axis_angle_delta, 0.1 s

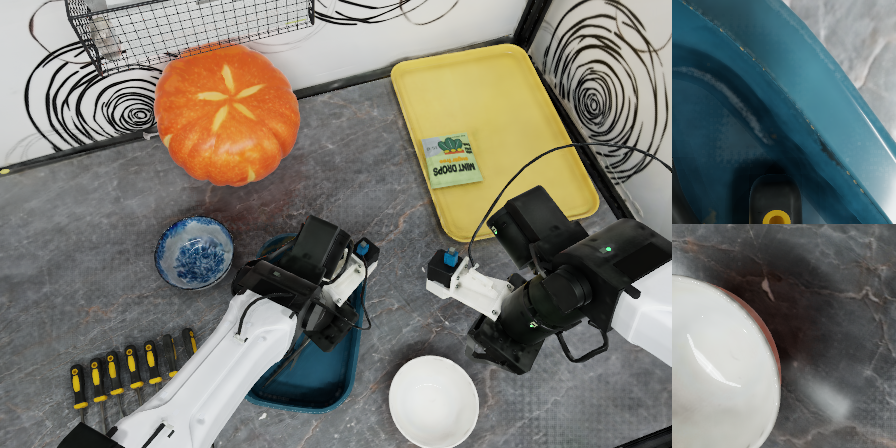R 220 -213 121, -1 31 -95, 55 -79 -26, 26. L 340 -57 19, 8 -29 -96, -88 -47 7, 15. Camera 148 -3 754, 41 -13 -90, -31 -95 0

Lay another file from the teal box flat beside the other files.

right position: 0.0 0.0 0.0; gripper: 2.6
left position: -0.4 1.3 6.6; rotation: 0.69 -0.71 -0.11 2.6; gripper: 0.0
